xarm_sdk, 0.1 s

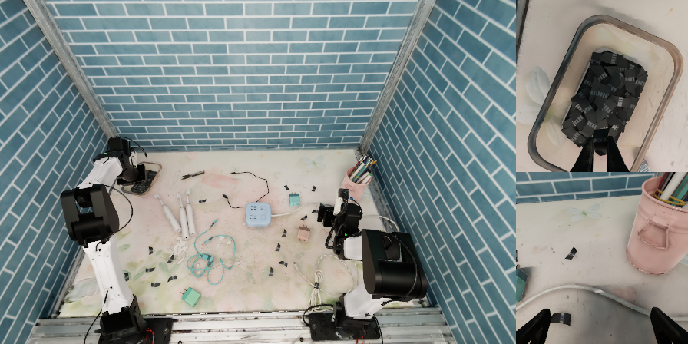R 377 -348 63, 88 -10 -47, -12 -99 -1, 92. L 526 419 65, 40 8 -91, 20 -98 0, 14. Camera -133 -47 881, 65 -2 -76, -3 -100 0
right.set_servo_cartesian([377.3, -347.9, 62.5, -178.9, -62.3, -7.7])
right.set_gripper_position(850)
left.set_servo_cartesian([526.4, 419.0, 64.8, -179.9, -24.4, 11.4])
left.set_gripper_position(126)

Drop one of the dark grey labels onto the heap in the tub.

right.set_servo_cartesian([377.3, -347.9, 62.6, -178.9, -62.3, -7.7])
left.set_servo_cartesian([542.8, 428.4, 62.0, -179.9, -29.0, 12.4])
left.set_gripper_position(0)
